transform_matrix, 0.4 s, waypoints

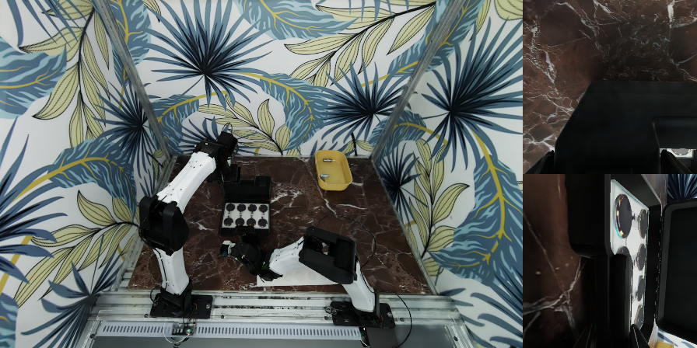R 262 102 31, 86 27 -44, 46 1 89, 25. L 409 191 201, 35 1 -94, 2 -100 0, 74. Camera -145 32 870, 66 2 -75, 4 -100 1
right matrix: -0.242 0.457 0.856 0.262 0.964 0.013 0.265 0.102 0.110 0.890 -0.443 0.031; gripper: 0.025
left matrix: 0.938 0.016 0.347 0.409 0.015 -1.000 0.006 0.191 0.348 0.000 -0.938 0.201; gripper: 0.074

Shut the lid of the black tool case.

right matrix: -0.243 0.456 0.856 0.262 0.964 0.014 0.266 0.102 0.109 0.890 -0.443 0.031; gripper: 0.021
left matrix: 0.986 0.006 0.166 0.340 0.005 -1.000 0.007 0.188 0.166 -0.006 -0.986 0.168; gripper: 0.070
